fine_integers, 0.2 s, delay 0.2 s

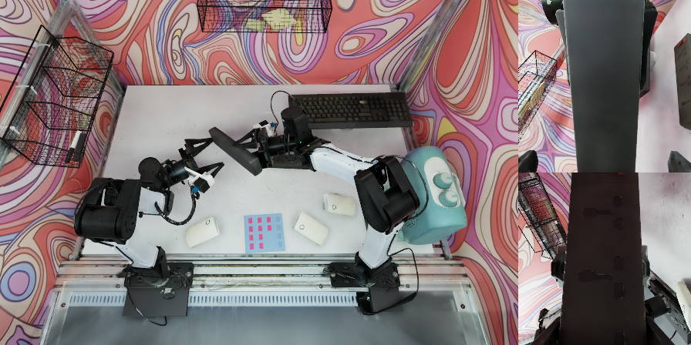R 313 61 201, -6 97 -22, -29 -23 -93, 56. L 317 137 186, 48 -88 7, -28 -23 -93, 92. Camera -142 -2 945, 46 1 -89, 0 -100 -1
31278,6145,20068,-17887,2238,2590,5649,31734,13701,18557,-8680,18896,-22199,9240

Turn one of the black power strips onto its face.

31287,6151,20091,-17886,2203,2561,1505,32939,11426,18612,-8752,18809,-22169,9240
